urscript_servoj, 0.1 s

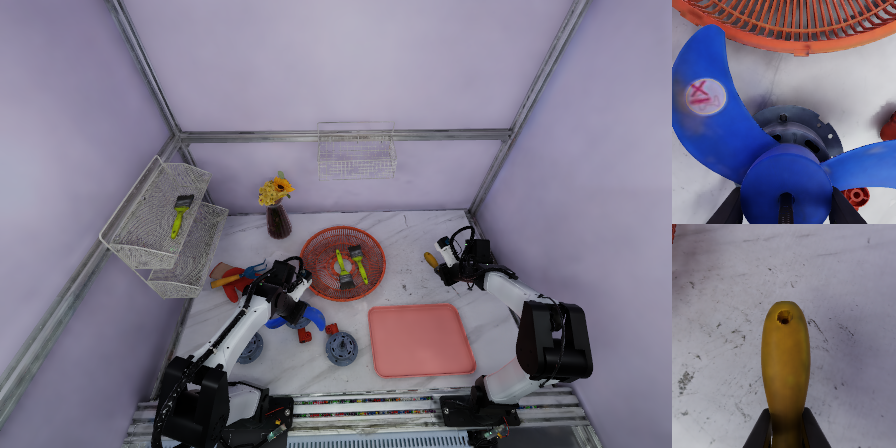R joints -4 93 55 -17 -18 -23, 401 -279 79, 56 27 -78, 42 -91 -1, 20. L joints -15 75 49 -46 6 17, 259 213 86, 28 -18 -94, -56 -83 0, 51. Camera -109 88 906, 66 -1 -75, -1 -100 0
servoj([-0.0747, 1.6227, 0.9617, -0.3002, -0.3178, -0.4057]) # right
rq_move(201) # right
servoj([-0.2693, 1.3022, 0.8598, -0.8068, 0.1013, 0.2965]) # left
rq_move(117) # left

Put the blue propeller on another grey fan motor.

rq_move(255) # right
servoj([-0.2700, 1.3090, 0.8610, -0.8043, 0.0932, 0.2985]) # left
rq_move(88) # left
